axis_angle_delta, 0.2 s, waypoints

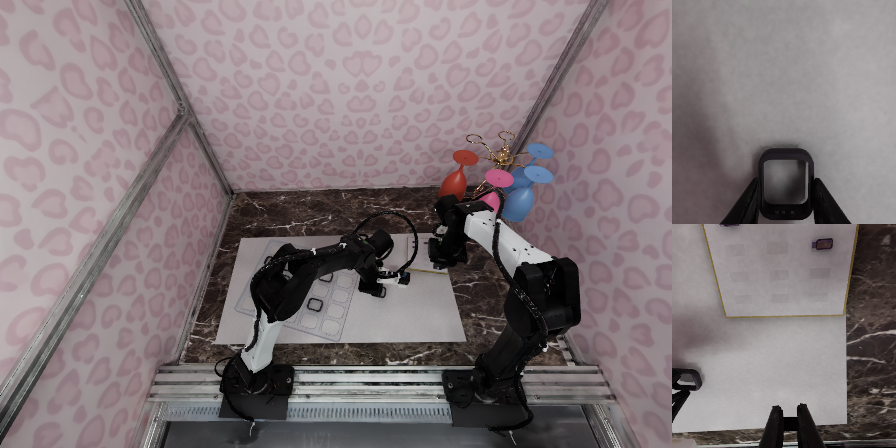R 311 -221 115, -3 8 -100, -15 -99 -7, 12. L 268 -43 28, -8 -32 -95, -98 18 3, 37. Camera -117 36 887, 60 6 -79, 4 -100 -5

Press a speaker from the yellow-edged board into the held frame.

right position: -0.3 0.0 0.5; rotation: 0.46 0.55 0.70 1.4; gripper: 0.0
left position: 0.0 -0.1 -0.2; rotation: -0.22 -0.75 0.63 0.5; gripper: 3.3
